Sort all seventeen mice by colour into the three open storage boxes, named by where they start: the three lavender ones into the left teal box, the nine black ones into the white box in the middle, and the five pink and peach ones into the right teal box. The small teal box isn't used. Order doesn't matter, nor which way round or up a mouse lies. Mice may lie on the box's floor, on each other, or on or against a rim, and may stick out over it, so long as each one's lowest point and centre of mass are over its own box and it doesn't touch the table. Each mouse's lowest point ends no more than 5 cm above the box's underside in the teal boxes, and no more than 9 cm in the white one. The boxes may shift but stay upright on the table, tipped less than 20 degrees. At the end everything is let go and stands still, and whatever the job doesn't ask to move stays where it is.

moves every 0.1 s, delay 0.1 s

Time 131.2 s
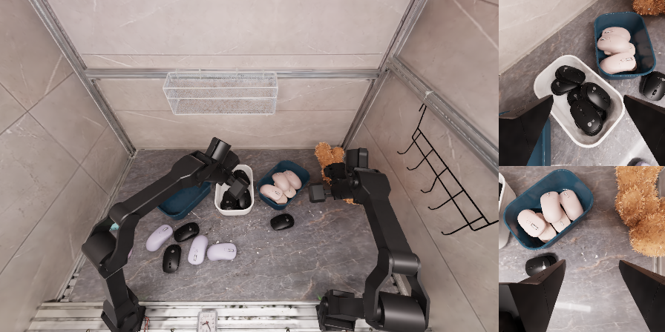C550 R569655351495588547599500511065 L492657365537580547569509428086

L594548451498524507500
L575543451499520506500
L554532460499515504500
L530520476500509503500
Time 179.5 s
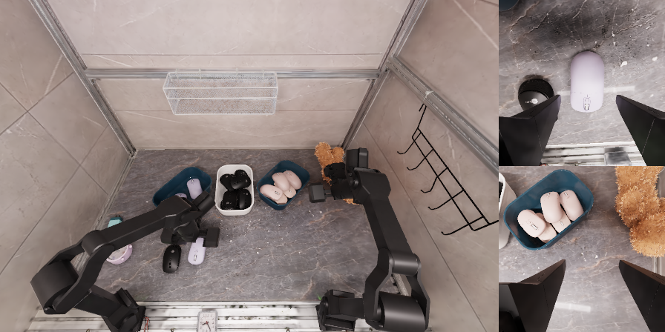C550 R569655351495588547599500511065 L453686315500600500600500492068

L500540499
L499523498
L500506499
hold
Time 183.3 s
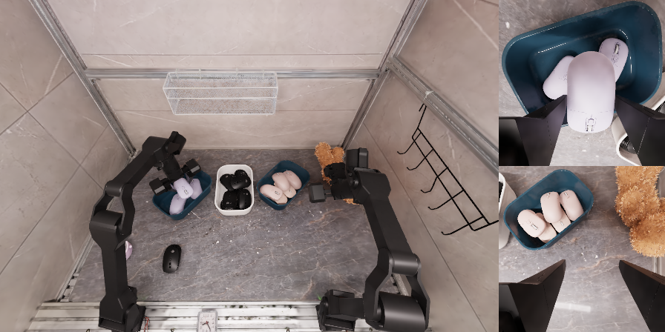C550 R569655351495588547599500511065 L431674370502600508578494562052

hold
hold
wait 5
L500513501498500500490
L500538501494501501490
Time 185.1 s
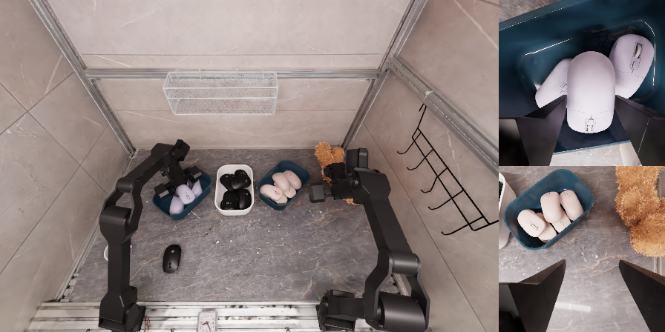C550 R569655351495588547599500511065 L430687370500600500578500563052

L500500500500500500518
L500494500504500499513
L500488500509500498500
L500491500507500499500
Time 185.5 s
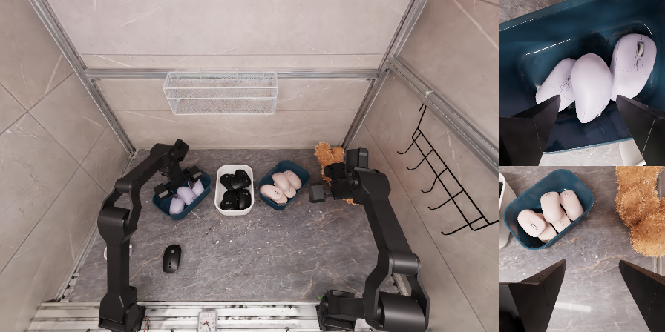C550 R569655351495588547599500511065 L430686370501600503578497563068

L500491500506500499500
L499488501508500499500
L500491501507500499500
L500497500
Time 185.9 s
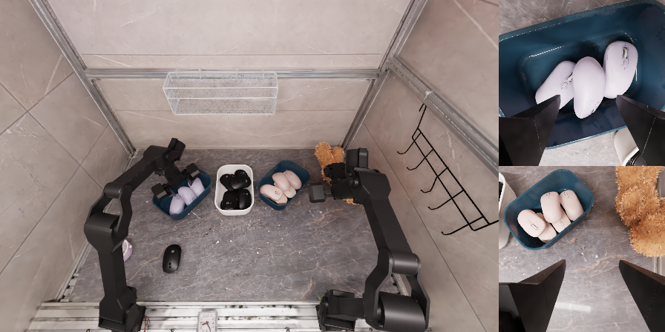C550 R569655351495588547599500511065 L430681371503599514578489562068

hold
hold
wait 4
L501499498
L504498493500502501500
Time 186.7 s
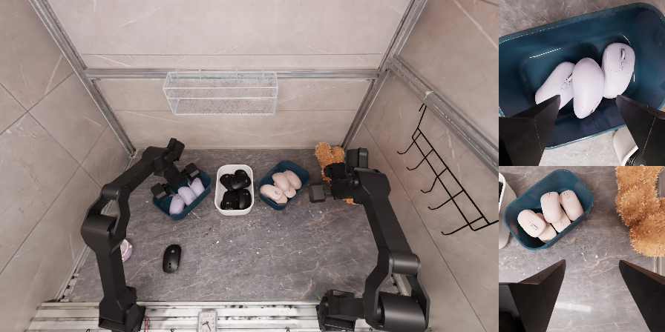C550 R569655351495588547599500511065 L430681370503599515578488562068

L507495485501504502500
L510492476502507503500
L511491468503508503500
L510492461503510504500
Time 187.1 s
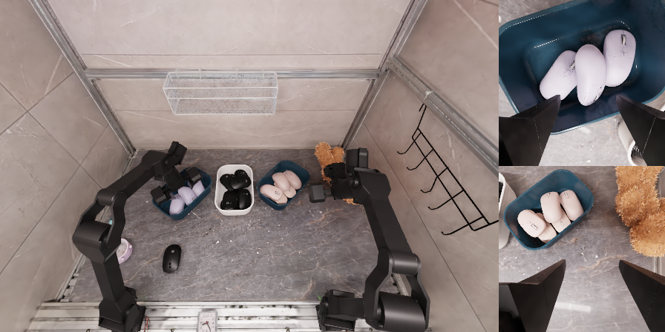C550 R569655351495588547599500511065 L433679363501599517582489557068

L509494456504511505500
L508496451504512505500
L505500448504512505500
L501505447505512505500
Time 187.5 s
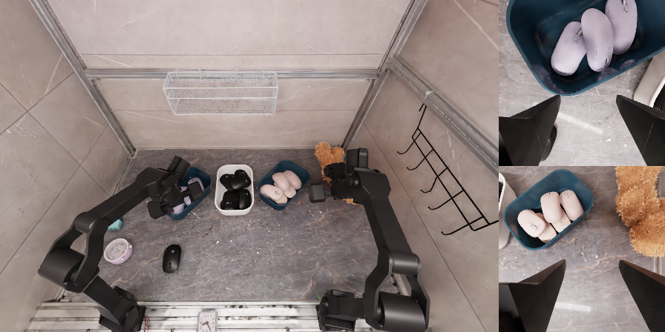C550 R569655351495588547599500511065 L437676345498597523590492543068

L497509448506512505500
L495514450505512505500
L492517453505512505500
L490519458505511504500
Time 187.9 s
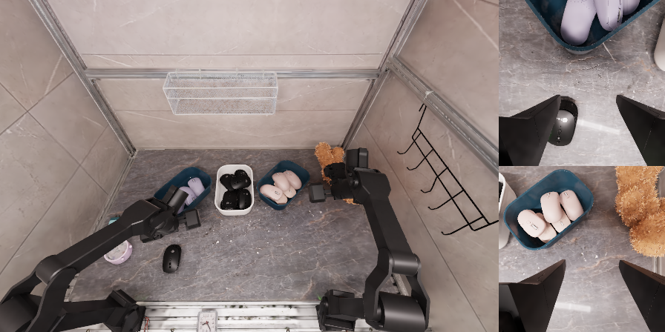C550 R569655351495588547599500511065 L435680325496595530596496527068

L489521464504510503500
L490520470503509503500
L492518476503507503500
L493514483503505502500
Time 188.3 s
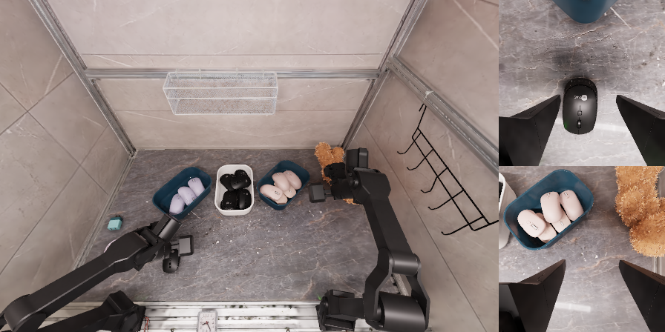C550 R569655351495588547599500511065 L431687311496593536599499513068

L495508491502503501500
L498502497
hold
hold
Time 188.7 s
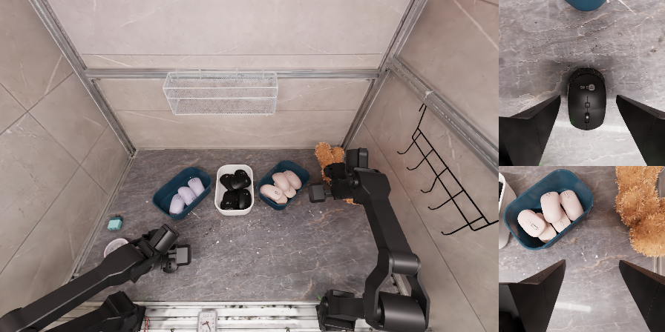C550 R569655351495588547599500511065 L430690308497592539600500509068

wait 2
L501508501
L501523501
L499527499
L499516498
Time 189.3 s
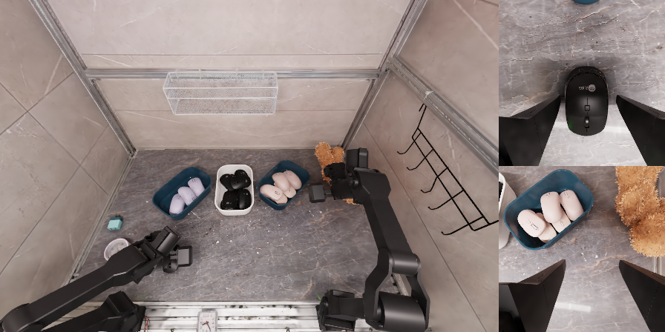C550 R569655351495588547599500511065 L430695308497592539600500509068

L499504500
hold
hold
hold
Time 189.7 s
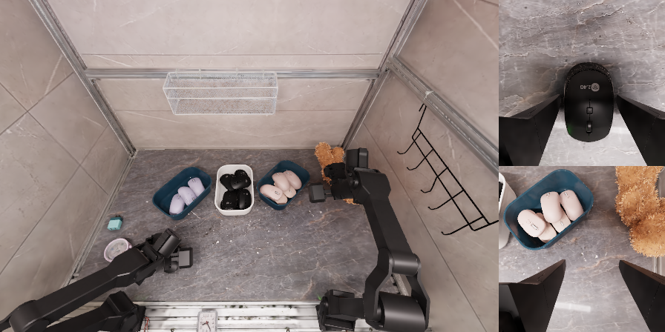C550 R569655351495588547599500511065 L429697308497592539600500510068

hold
L501500500499500500478
L500500499499500500478
L500499500500500500489
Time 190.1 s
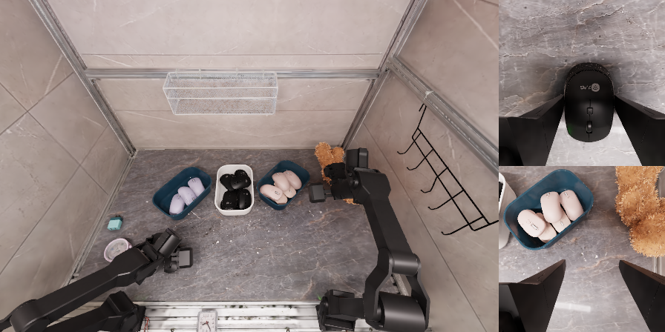C550 R569655351495588547599500511065 L430697308496592538600500509057

L500499500500500500492
L500494500500500500492
L500489500501500500492
L500491500
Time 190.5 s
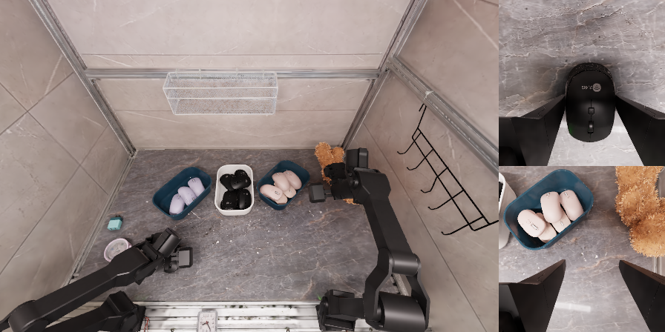C550 R569655351495588547599500511065 L430696308497592538600500509055

L500497500
hold
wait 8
L501499501
L504495504499503500490
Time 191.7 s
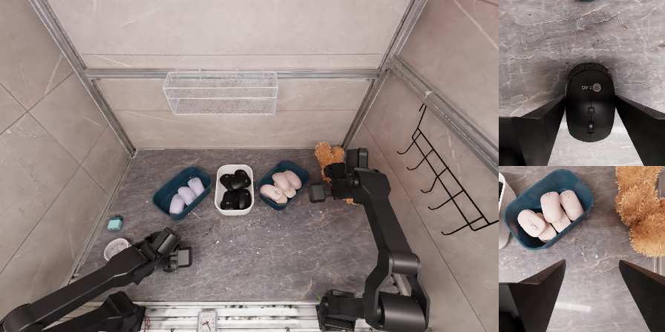C550 R569655351495588547599500511065 L430694308497592539600500509055

L509491508498507501490
L514486513498511502490
L518483517498514503490
L523480521498516503490
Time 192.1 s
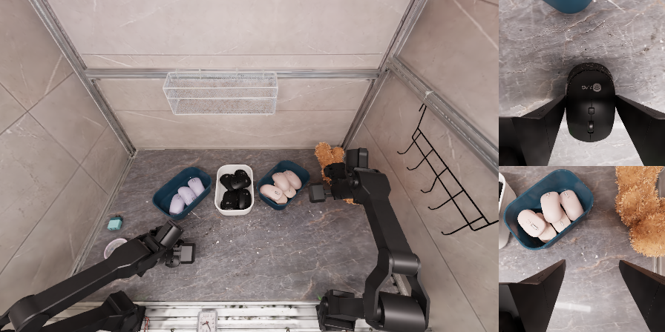C550 R569655351495588547599500511065 L434690312499593537600502499055

L527479524499519503490
L530478527499522503490
L532478530498524503490
L534478533498525503490
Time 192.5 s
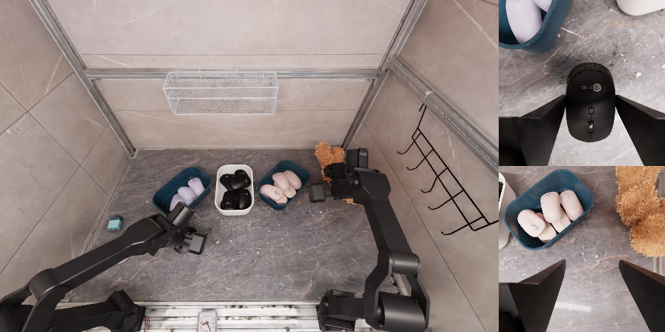C550 R569655351495588547599500511065 L444682322505594534596506472055

L535481535499526503490
L536483536500527503490
L537486537501528502490
L536488537501528502490
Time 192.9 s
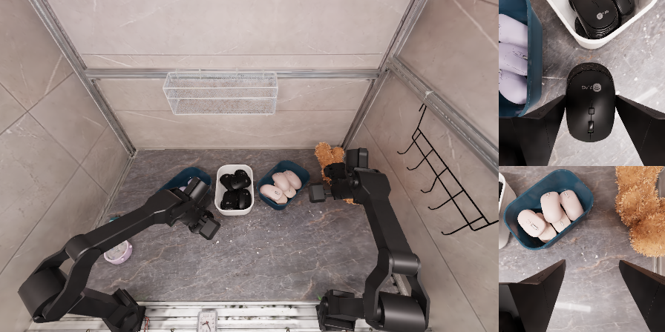C550 R569655351495588547599500511065 L458675336512595529579508440055

L535492536501527502490
L534495535502527501490
L531498533503526501490
L529500530503525501490
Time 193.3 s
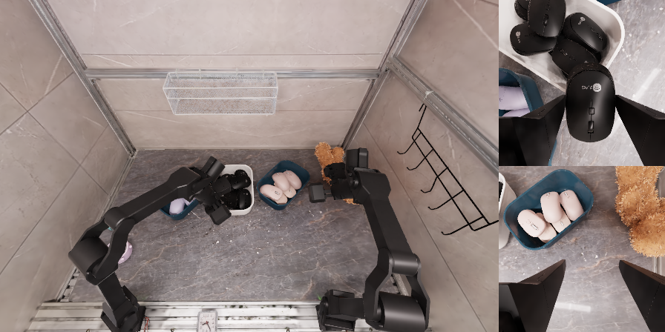C550 R569655351495588547599500511065 L472673350521595524551510415055

L526502527503523500490
L524503524503521500490
L520504521503518500490
L516504517503516500490
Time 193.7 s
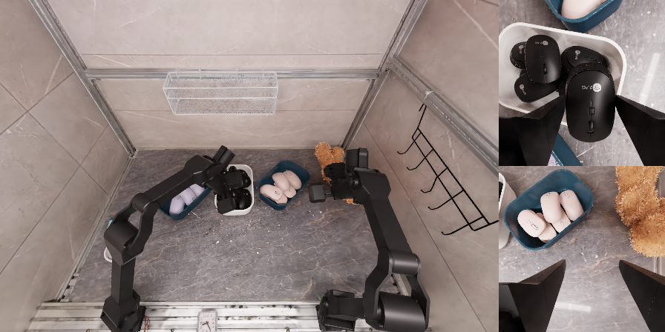C550 R569655351495588547599500511065 L482675361527594519523513404055

L513505513503513499490
L509504510502509500490
L505502505501505500490
L502500502
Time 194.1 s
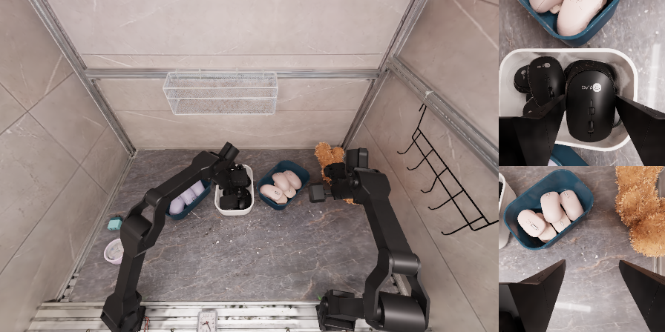C550 R569655351495588547599500511065 L487677365531594517508516402055

hold
hold
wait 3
L500504499498500501490
L501512500495500504490
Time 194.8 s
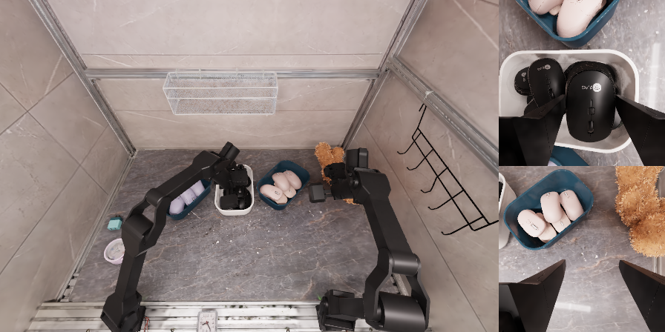C550 R569655351495588547599500511065 L487677366531594517507515401055

L500515500494500505490
L500509499496500503490
L499502500
hold
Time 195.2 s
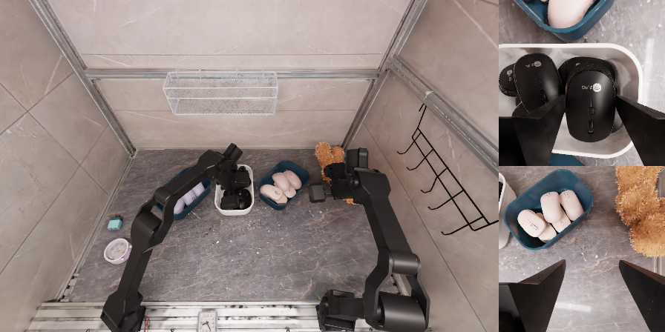C550 R569655351495588547599500511065 L487681365526596511506510401055

hold
hold
L500500500500500500514
L500500500500500500513
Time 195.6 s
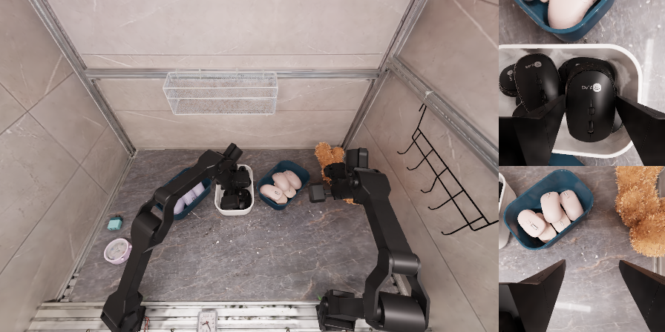C550 R569655351495588547599500511065 L487681365527596511506510401056

L500493500502500499510
L500487500504500497500
L500485500504500497500
L500485500504500497500
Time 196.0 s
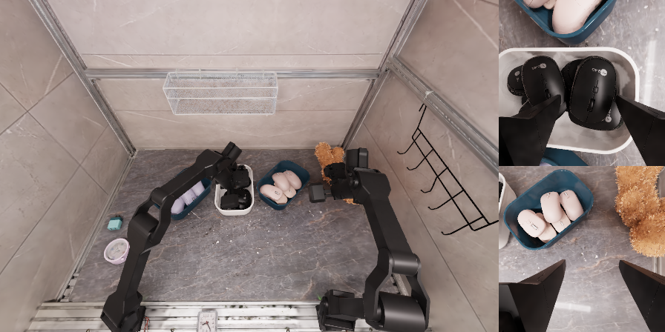C550 R569655351495588547599500511065 L487678365529595514506513401067

L500491500503500498500
L500497500
hold
hold
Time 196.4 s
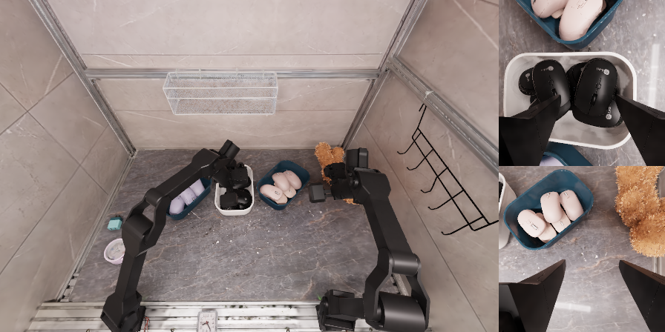C550 R569655351495588547599500511065 L487674366531593517507516401067

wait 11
L492497502499497500500
L471491509499489499500
L443482517499479497500
L416477518499469495500
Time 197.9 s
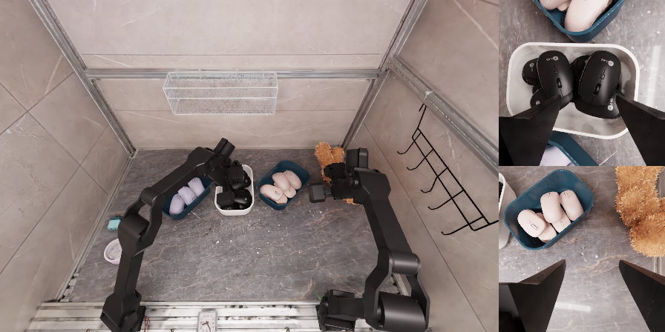C550 R569655351495588547599500511065 L480672368530593519516515402067

L396473512499462494500
L384474501499457493500
L381476488500454492500
L386481473500453492500
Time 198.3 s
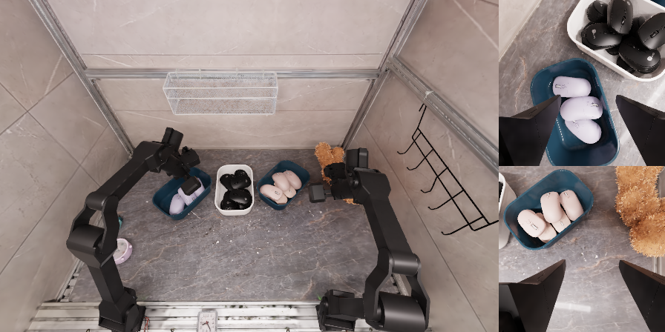C550 R569655351495588547599500511065 L438662371523591533565511425067

L398487462501455492500
L414491456502459492500
L433496457502465493500
L453498464502473495500
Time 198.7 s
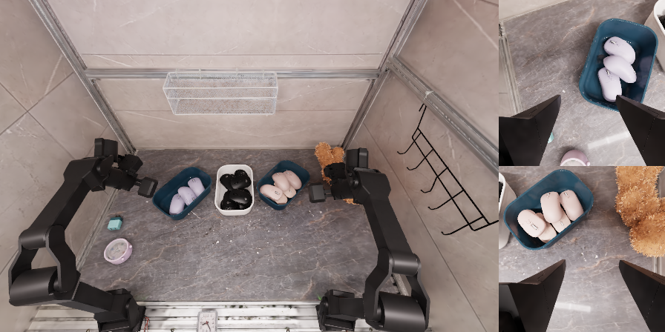C550 R569655351495588547599500511065 L400656357508589545597503476067

L474500478501484497500
L490500491500494499500
L498500498
hold
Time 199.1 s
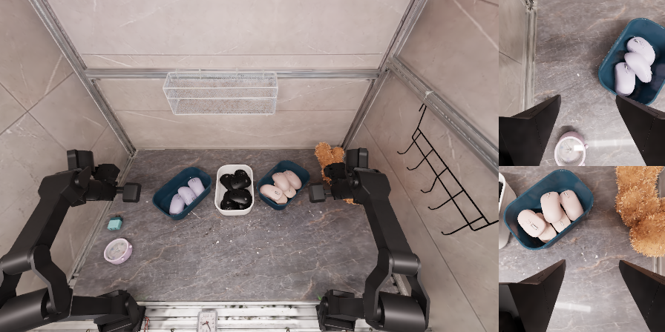C550 R569655351495588547599500511065 L390656349502588547600500496067

hold
hold
hold
hold
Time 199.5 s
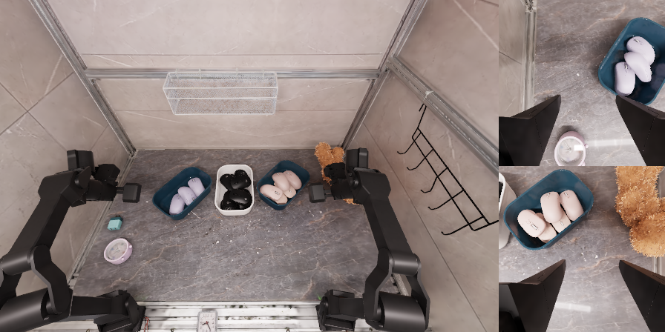C550 R569655351495588547599500511065 L390656349502588547600500496067

hold
hold
hold
hold
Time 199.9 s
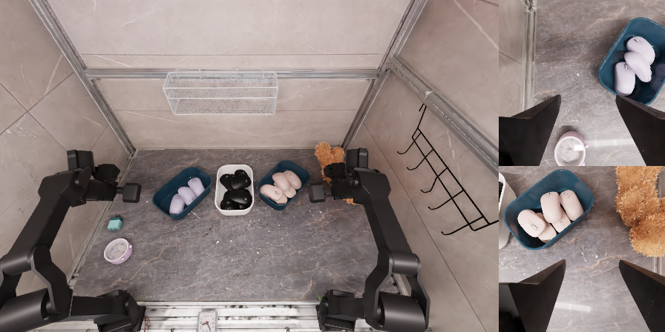C550 R569655351495588547599500511065 L390656349502588547600500496067

hold
hold
hold
hold
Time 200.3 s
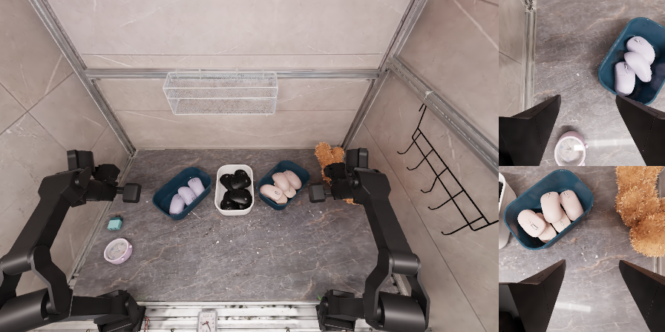C550 R569655351495588547599500511065 L390656349502588547600500496067

done
